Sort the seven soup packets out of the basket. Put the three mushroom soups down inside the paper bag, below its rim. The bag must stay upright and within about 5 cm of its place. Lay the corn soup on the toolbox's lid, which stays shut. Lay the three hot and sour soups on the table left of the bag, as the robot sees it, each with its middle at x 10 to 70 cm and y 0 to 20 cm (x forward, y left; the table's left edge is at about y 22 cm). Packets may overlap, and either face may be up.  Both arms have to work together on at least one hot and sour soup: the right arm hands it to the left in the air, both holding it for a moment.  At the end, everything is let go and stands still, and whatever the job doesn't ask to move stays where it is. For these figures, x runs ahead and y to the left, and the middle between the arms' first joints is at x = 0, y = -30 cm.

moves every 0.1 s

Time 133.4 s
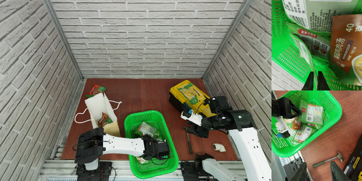C550 R571660320450584522543501591040 L520699319500579561443550435005

L497429496498501503495
L492425495498501503500
L488432495499501504500
L487440496500501503500
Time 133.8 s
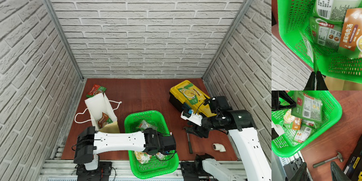C550 R571660320450584522543501591040 L522680319500581559443549434002

L486460496501501503500
L487476496501501503504
L489485496
L494485497
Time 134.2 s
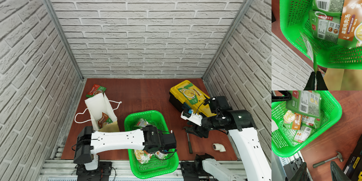C550 R571660320450584522543501591040 L519676319496581558440545434002

L497485497
L499485497501501497500
L499485498501500497500
L500488499501500497500
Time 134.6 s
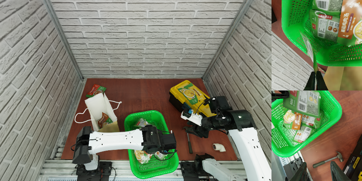C550 R571660320450584522543501591040 L519673318498581559440546434002

L500493500
hold
hold
hold
